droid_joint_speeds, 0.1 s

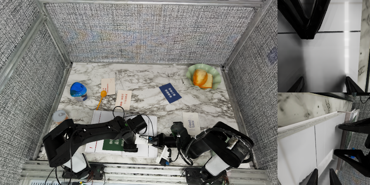R joints 43 94 11 49 -38 -113, 149 -29 36, 6 89 -45, 0 45 89, 18. L joints -56 89 48 -39 9 34, 134 54 39, -4 -23 -97, -100 4 3, 61. Camera -132 24 933, 56 2 -83, 4 -100 0

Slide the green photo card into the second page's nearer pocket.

[0.00, 0.02, 0.00, 0.00, -0.02, -0.01, 0.79, 0.00, -0.01, 0.00, -0.04, -0.04, 0.01, 0.33]
